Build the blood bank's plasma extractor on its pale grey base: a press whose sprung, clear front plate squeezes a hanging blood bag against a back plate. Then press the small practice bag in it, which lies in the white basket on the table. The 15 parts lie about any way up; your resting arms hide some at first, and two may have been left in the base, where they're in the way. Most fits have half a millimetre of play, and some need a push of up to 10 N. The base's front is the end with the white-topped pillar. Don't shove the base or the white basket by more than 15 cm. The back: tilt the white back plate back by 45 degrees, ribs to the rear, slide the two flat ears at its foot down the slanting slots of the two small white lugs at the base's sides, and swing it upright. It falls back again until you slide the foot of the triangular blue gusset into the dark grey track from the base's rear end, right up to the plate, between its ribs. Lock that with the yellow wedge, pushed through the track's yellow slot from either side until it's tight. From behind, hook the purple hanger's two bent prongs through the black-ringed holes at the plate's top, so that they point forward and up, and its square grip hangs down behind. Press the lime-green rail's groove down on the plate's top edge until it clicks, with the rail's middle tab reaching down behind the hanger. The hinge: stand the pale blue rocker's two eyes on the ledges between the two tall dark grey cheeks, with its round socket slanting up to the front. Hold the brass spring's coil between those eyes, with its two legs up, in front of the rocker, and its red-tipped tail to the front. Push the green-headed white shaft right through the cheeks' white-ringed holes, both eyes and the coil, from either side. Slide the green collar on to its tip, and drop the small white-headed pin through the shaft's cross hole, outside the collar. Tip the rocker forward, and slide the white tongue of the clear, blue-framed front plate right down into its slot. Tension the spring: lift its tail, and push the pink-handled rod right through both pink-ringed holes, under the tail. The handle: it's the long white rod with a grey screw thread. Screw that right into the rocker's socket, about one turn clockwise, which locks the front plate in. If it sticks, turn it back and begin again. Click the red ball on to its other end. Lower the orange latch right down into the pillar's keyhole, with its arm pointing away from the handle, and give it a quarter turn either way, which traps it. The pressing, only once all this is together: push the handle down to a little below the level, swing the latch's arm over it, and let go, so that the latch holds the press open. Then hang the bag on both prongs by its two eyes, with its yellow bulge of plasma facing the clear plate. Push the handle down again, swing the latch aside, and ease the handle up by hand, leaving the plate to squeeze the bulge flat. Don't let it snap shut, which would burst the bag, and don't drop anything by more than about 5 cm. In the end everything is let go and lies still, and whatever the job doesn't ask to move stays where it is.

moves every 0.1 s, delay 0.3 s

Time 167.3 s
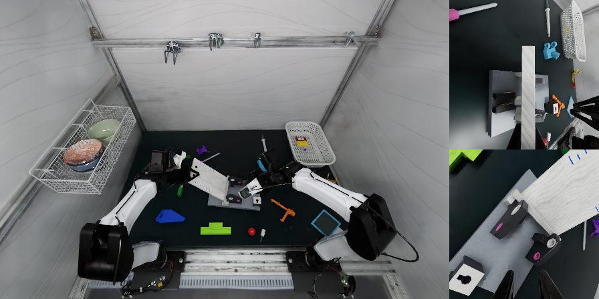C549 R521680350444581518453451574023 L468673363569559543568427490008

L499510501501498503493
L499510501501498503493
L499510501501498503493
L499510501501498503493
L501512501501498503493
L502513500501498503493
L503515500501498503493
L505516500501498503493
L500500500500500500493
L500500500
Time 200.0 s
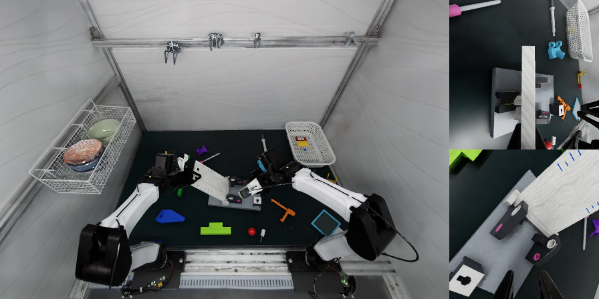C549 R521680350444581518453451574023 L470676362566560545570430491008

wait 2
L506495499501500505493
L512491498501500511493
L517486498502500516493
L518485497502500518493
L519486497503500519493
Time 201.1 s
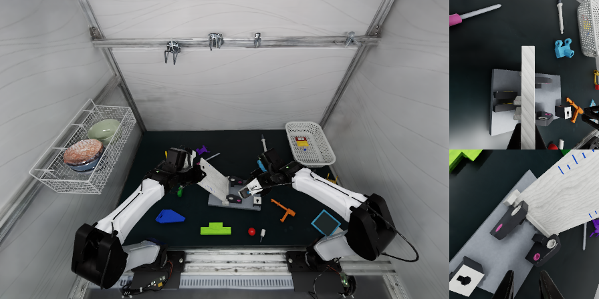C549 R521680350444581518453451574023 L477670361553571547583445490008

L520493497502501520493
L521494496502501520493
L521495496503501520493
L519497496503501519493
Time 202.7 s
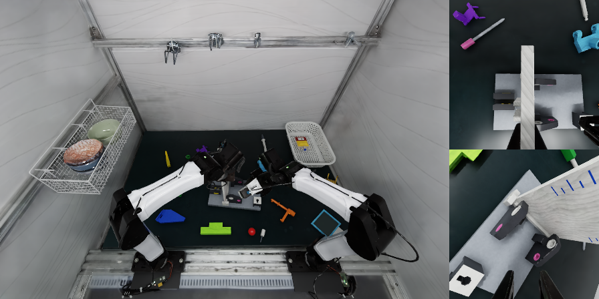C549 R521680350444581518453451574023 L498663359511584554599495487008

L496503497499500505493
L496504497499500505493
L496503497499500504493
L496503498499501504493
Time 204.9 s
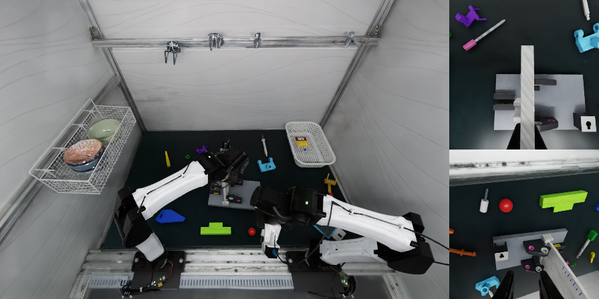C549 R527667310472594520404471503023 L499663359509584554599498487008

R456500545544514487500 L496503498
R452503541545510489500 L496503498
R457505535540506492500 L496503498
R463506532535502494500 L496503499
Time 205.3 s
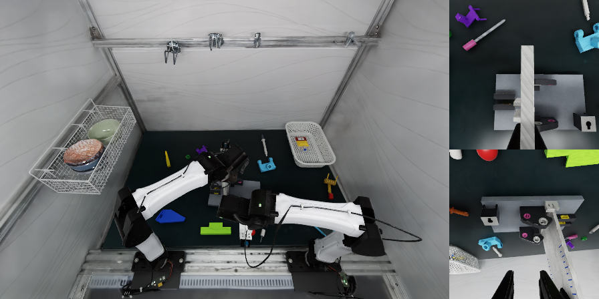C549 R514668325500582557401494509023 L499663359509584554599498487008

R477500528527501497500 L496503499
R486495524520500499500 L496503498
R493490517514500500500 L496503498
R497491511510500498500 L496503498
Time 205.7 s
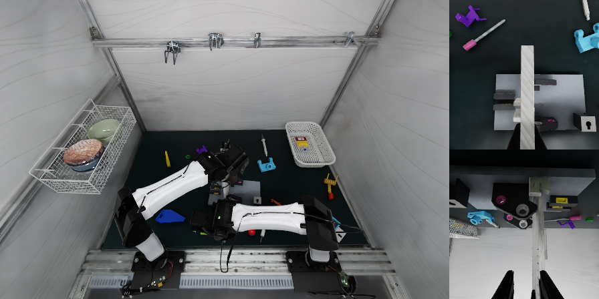C549 R500676335512559580401503513023 L499663359509583554599498487008

R501494508507500496500 L496503499
R502496506506500495500 L496503498
R503496505505500495500 L496503498
R503496505505500495500 L496503498
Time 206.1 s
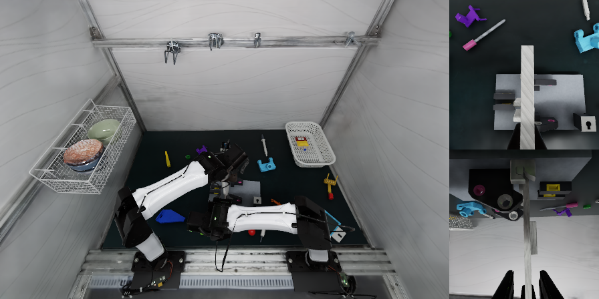C549 R497675338510552585401498513023 L499663359509583554599498487008

R502497504504500496500 L496503498
R502497503503500497500 L496503498
R502498502 L496503498
R501498501 L496503498
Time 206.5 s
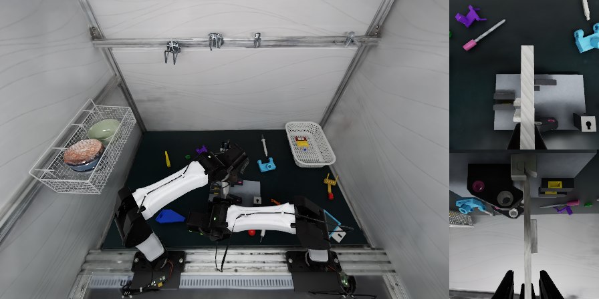C549 R497675339511549586401500512023 L499663359509583554599498487008

L496503498
L496503498
L496503498
L496503498
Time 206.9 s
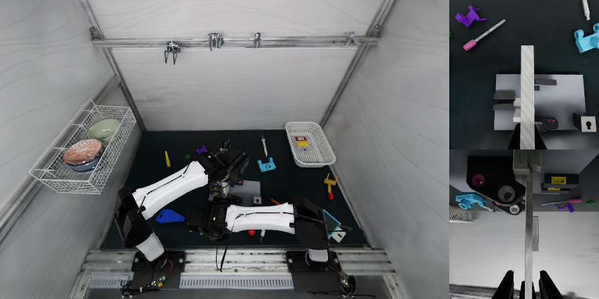C549 R497674340512547588401502512023 L499663359509583554599498487008

L496503498
R501505507499499501500 L496503498
R502509514 L496503498
R503512519 L496503498
R502510518499499503500 L496502498
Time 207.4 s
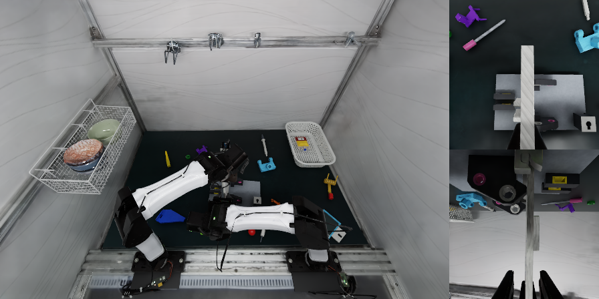C549 R497674340512547588401502512023 L499663359509583554599498487008

R498507514499498505500 L496502498
R498504510498498504500 L497502499
R498502507498498505500 L496503498
R498501506498498505500 L496502498
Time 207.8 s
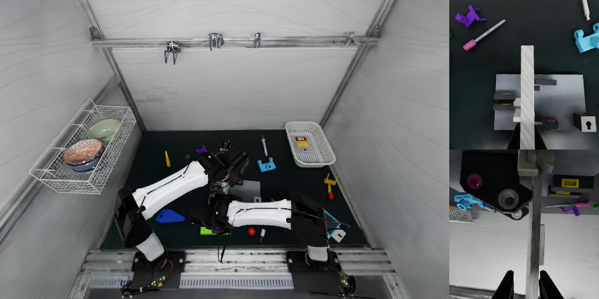C549 R499678345514546588401505513023 L499663359509583554599498487008

R499502505498498505500 L497502498
R498501505498498505500 L497502498
R499500505498498505500 L496503498
R499499503498499505500 L496502498
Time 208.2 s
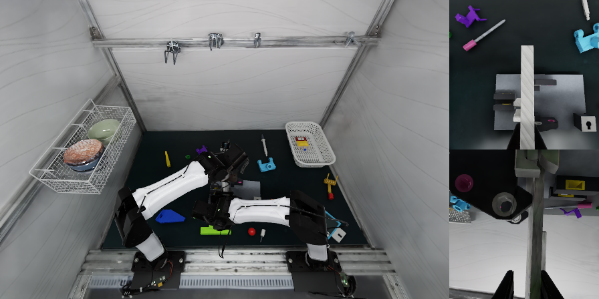C549 R499680349514546588401505513023 L499663359509583554599498487008

R498498501499499505500 L496502498
R498497499499499505500 L497502498
R498497498499498505478 L497502498
R499497498498499504478 L497502498
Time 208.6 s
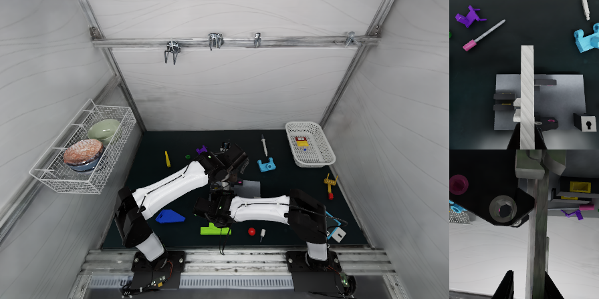C549 R500682351514547587401506513023 L499663359509583554599498487008

R503497498499499502492 L497502499
R504497497499499500493 L496502499
R504497498499499500493 L496502499
R503497498498499500493 L496502499
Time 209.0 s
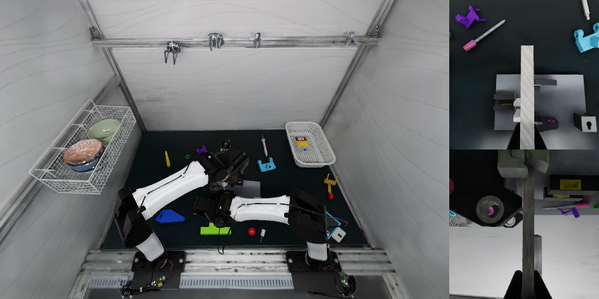C549 R498682352511547588401501512008 L499663359509583554599498487008

R503497498 L496502499
R503497498 L496502499
R503497498 L496503499
R503497498 L496502499
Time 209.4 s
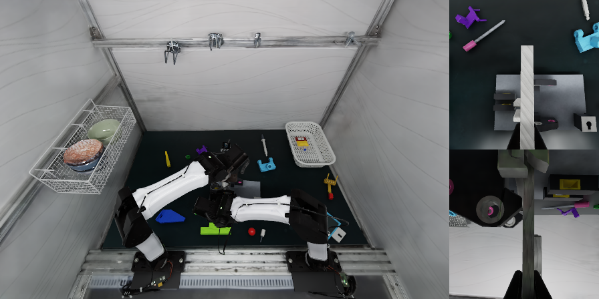C549 R498682352511547588401501512008 L499663359509583555599498487008

R503497498 L496503499
R503497498 L496502499
R503497498 L496502499
R503497498 L496502499
R503497498 L498501499499500501516
R503497498 L500500500500500500516
R503497498 L500499501500499499513
R502498497 L505491511505494493500
R502498498 L505488516506491491500
R502498498 L505487516507490490500
R502498498 L504477510507490490500
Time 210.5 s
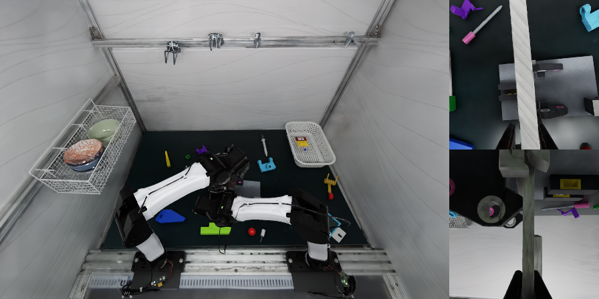C549 R499682352510548587401500512008 L497666354505587549597506478023

R502498498 L503467504507490490500
R502498499 L502457497507491490500
R502498500 L501449494508490490500
R502498501 L499457500508490490500
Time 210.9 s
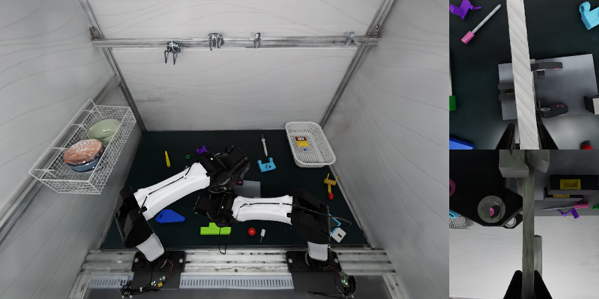C549 R499682352510548587401500511008 L498666353505588548597506477023

R502498501 L498465505508489490500
R501498501 L498474510508489490500
R501498501 L501476512509490489500
R501498501 L503475514509490488500
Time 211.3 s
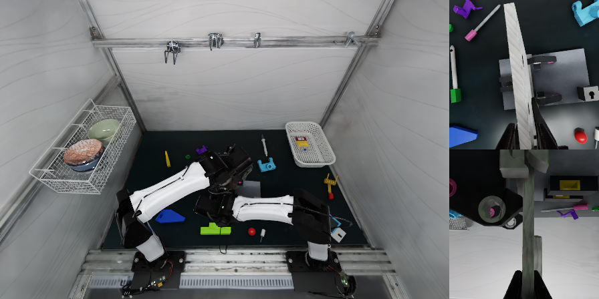C549 R499682351509550586401500511008 L498659349505588547597507476023

R502498501 L503475514509490488500
R501498501 L503476513509491489500
R501498501 L504482510507494490500
R501498501 L503491507504496494500
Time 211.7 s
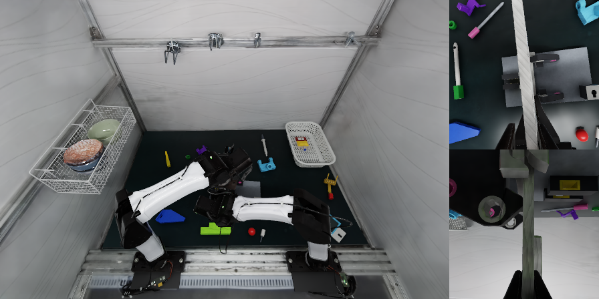C549 R499682351509550586401500511008 L497658348504588547597507479023

R501498501 L503498505501498497500
R502498501 L502502503
R501498501 L501503502
R501498501 L501504500
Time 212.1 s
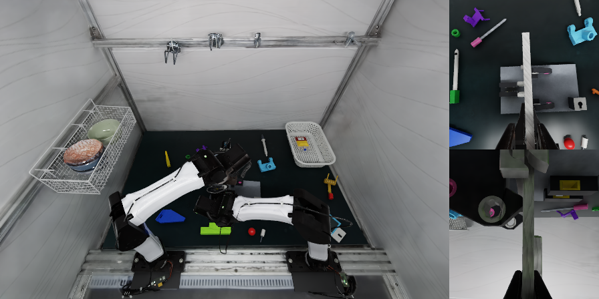C549 R499682351509550586401500511008 L498652350509584554599500484023

R502498501 L501504500
R502498501 L501504499
R501498501 L501504499
R501498501 L501504499
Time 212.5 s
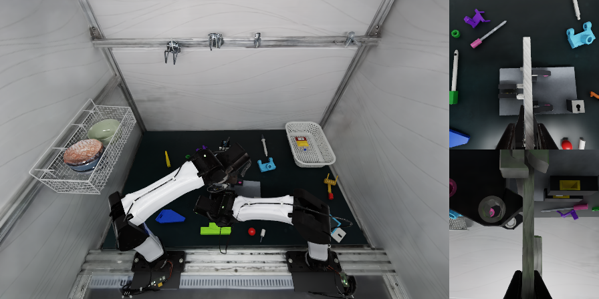C549 R499682351509550586401500511008 L498652351509583555599498486023

R501498501 L501504499
R501498501 L500502499
R501498501
R501498501
R500499502
R499500504
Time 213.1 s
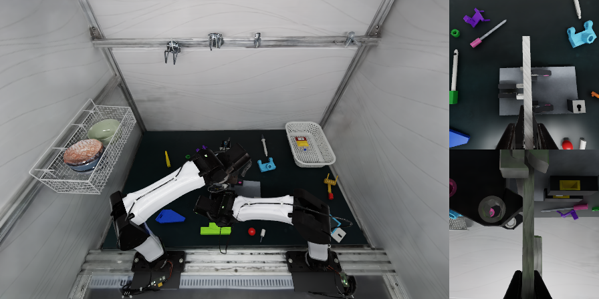C549 R499682351509550586401500511008 L498652351509584554599499486023

R499500504
R499500503
R498500502
R498500502
R498500502
R498500502
R498500502
R498500502
R497501503
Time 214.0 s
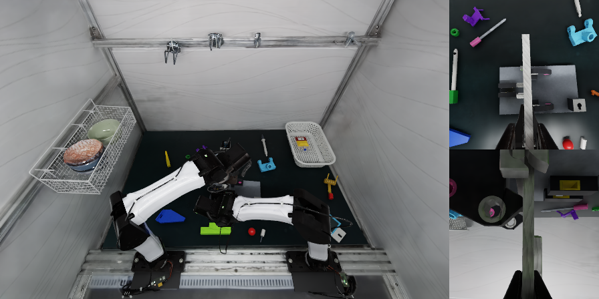C549 R499682351510550586401500511008 L498653351509584553599499485023

R496502504
R497502504
R497502504
R497502504
R497502504
R497502504
R497502504
R498502504
R498502503
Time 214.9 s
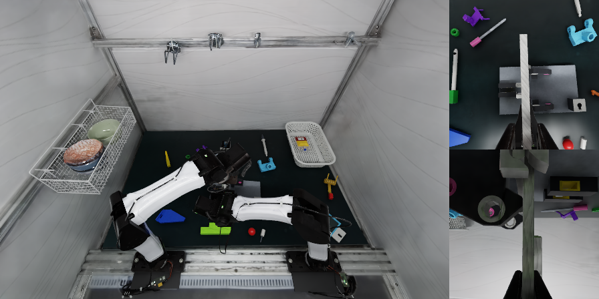C549 R499682351510550586401501511008 L498653351509584553599499485023

R499502503
R499502503
R499502503 L499486507508502502540
R499502503 L498472514515503503540
R499502503 L488464522522508512540
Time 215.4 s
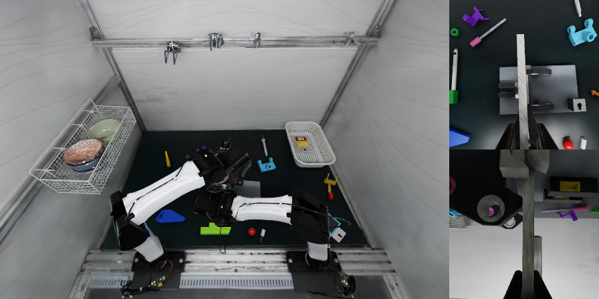C549 R498682351510549586401502510008 L498653351509584553599499485023

R499502503 L480460527526512519532
R499502503 L470471524522515526522
R499502503 L464483521517515529506
R500502503 L462498516510515532500
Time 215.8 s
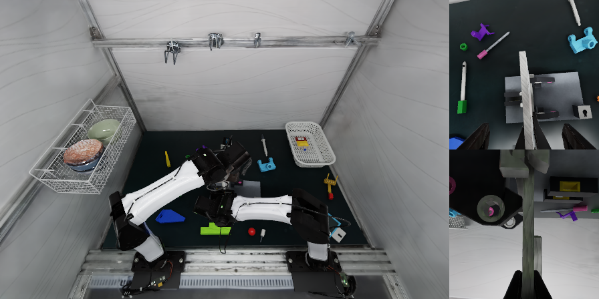C549 R498682351510549586401503510008 L497648355506579562598508480081

R500502503 L464505513506514532500
R500502503 L462510511503516534500
R499502503 L458513510501517536500
R499502503 L454514507499518538500
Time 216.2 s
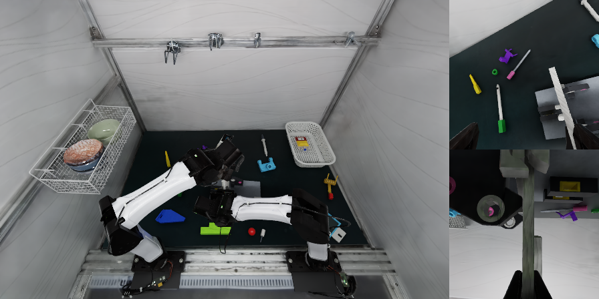C549 R498682351510549586401503510008 L488645360498570571590533470094

R500502503 L454513506497518538500
R500502503 L455514503495519538500
R500502503 L456515501493519538500
R499502503 L458515499492518537500
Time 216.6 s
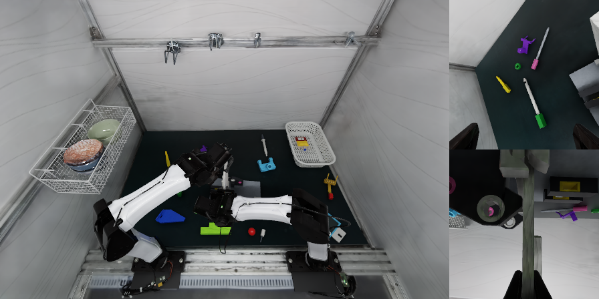C549 R498682351510549586401503510008 L473653364482568571563563455094

R500502503 L461514498491517535500
R500502503 L462514496490517534500
R499502502 L462514494489516533500
R500502503 L465514492488515529500
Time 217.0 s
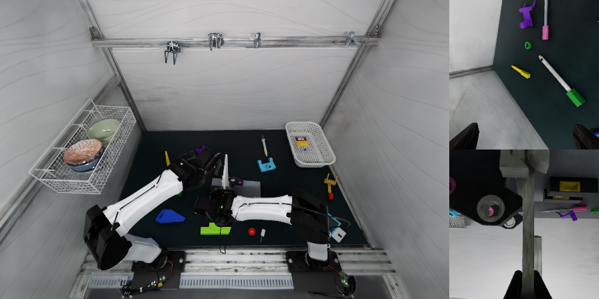C549 R498682351510549586401503510008 L459660364469566568527575439094

R500502503 L469514491487514525500
R500502503 L474521483481515519500
R500502503 L476528475476516514500
R500502503 L481537463469518507500
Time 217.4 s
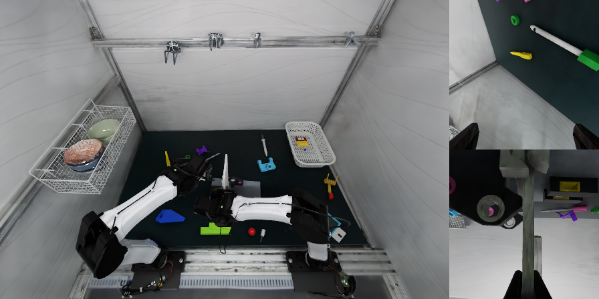C549 R498682351510549586401503510008 L446667362458564564493569427094

R500502503 L486544452463518501500
R500502503 L491547444460519496500
R500502503 L495548438459519493500
R500502503 L497543440463518493500
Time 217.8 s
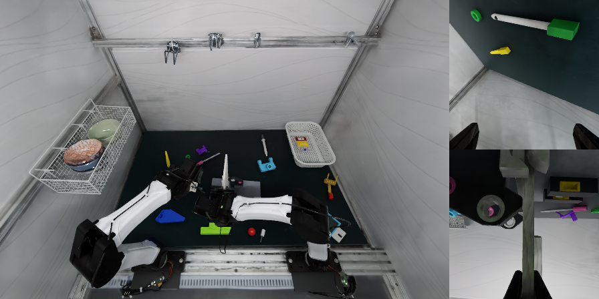C549 R498682351510549586401503510008 L438675355456572554474548416094

R500502503 L499537444467517493500
R500502503 L501528455475514493500
R500502503 L501521462480511494500
R500502503 L502513474487508495500
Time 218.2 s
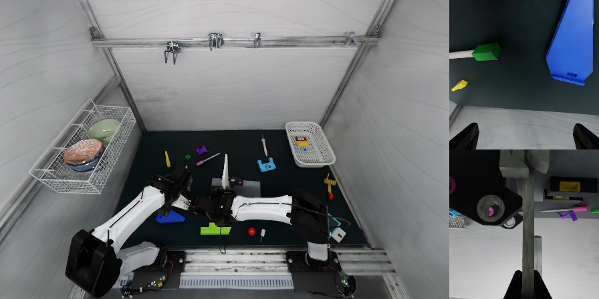C549 R498682351510549586401503510008 L434687340465588530462516409094

R500502502 L503509482491505497500
R500502503 L502506487494503498500
R500502503 L501506488495502499500
R500502503 L501506489496501499500
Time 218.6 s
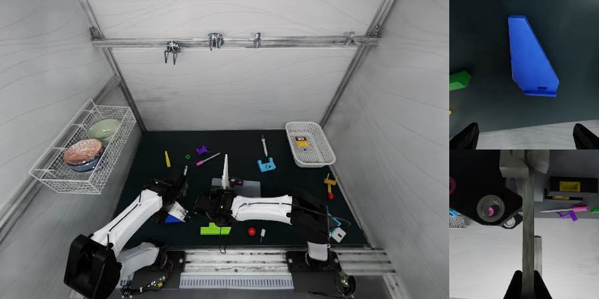C549 R498682351510549586401503510008 L433692332470593519455504411094

R500502503 L500505489496501499500
R500502503 L500504491497501499500
R500502503 L501502494
R500502503 L501501497
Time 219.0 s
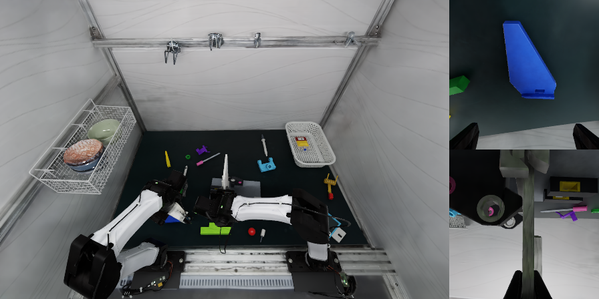C549 R498682351510549586401503510008 L433693331471594517453502412094

R500502503
R500502502
R500502503
R500502503
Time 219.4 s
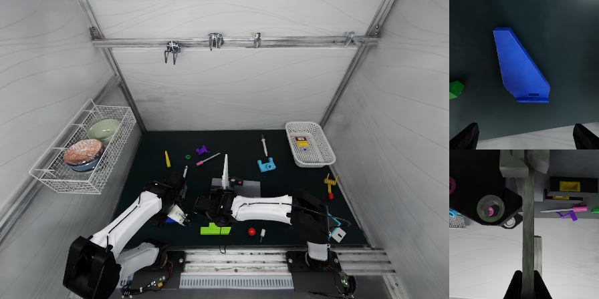C549 R498682351510549586401503510008 L433694329472595515452500412094

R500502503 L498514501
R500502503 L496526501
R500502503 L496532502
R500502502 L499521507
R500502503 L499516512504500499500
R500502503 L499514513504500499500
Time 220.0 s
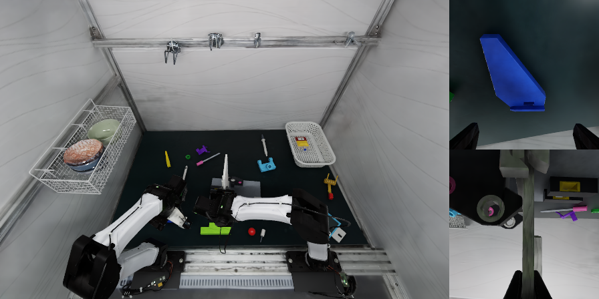C549 R498682351510549586401503510008 L432699327471595512452497412094

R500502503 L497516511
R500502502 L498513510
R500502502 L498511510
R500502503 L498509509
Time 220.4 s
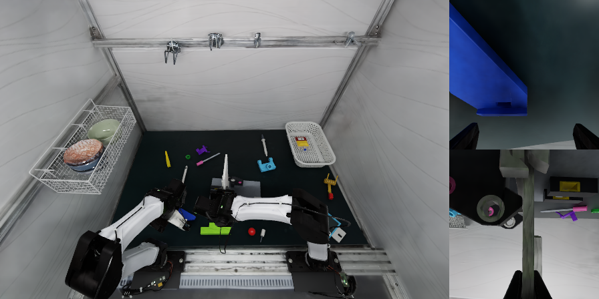C549 R498682351510549586401503510008 L431705328471595513453498412094

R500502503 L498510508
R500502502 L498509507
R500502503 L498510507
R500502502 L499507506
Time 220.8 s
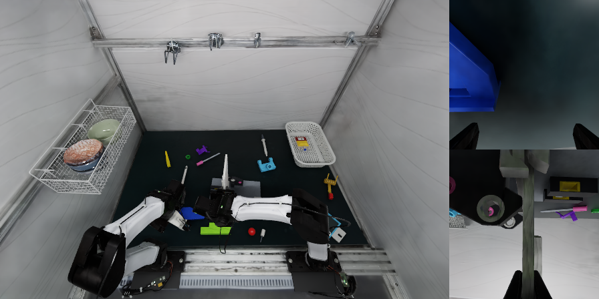C549 R498682351510549586401503510008 L430708329471595514453498412094

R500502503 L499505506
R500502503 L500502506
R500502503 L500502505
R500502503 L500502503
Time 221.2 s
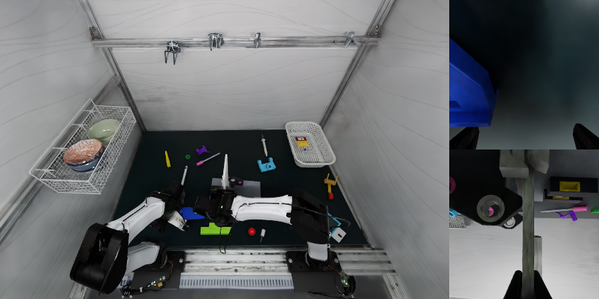C549 R498682351510549586401503510008 L430711329472595514453499412094

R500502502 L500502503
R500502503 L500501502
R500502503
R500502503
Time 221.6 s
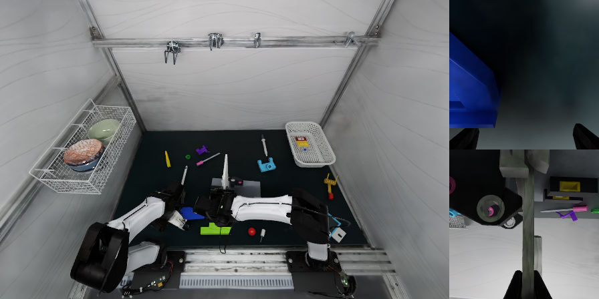C549 R498682351510549586401503510008 L430711330472595515452500412094

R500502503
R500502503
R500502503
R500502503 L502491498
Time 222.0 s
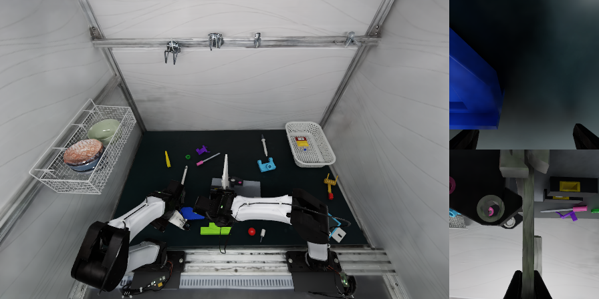C549 R498682351510549586401503510008 L430711331472595515452500412094

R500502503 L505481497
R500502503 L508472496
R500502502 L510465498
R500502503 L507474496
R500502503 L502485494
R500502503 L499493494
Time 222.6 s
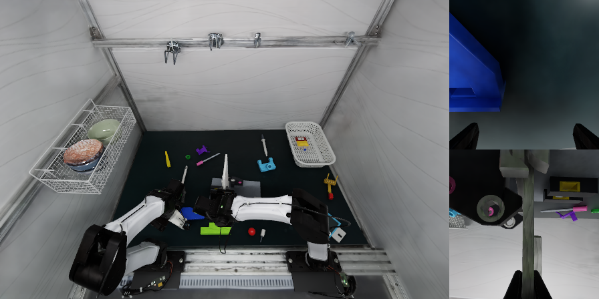C549 R498682351510549586401503510008 L431707330472595515452500412094

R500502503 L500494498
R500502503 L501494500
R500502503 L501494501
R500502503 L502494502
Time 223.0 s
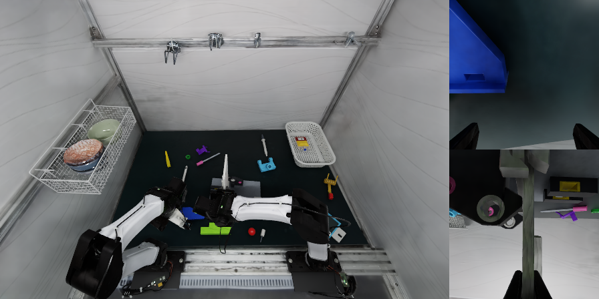C549 R498682351510549586401503510008 L432703329472595514452499412094

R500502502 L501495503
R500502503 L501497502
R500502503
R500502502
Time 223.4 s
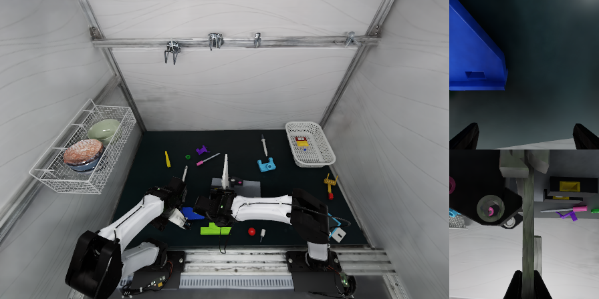C549 R498682351510549586401503510008 L432702329472595514453499412094

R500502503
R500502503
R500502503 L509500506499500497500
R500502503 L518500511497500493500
